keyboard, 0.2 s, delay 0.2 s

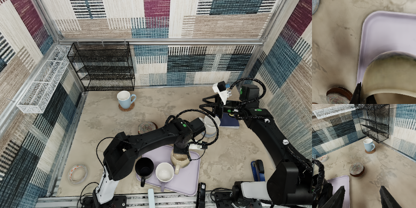R 212 590 477, -88 26 40, 45 19 87, 54. L 113 776 350, 9 98 19, -13 20 -97, 7. Camera 883, -1 78 63, 100 1 0

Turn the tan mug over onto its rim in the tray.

R> a8 f4 s23 i7 l4 L> d2 r8 w10 k11 q6 l6 x7
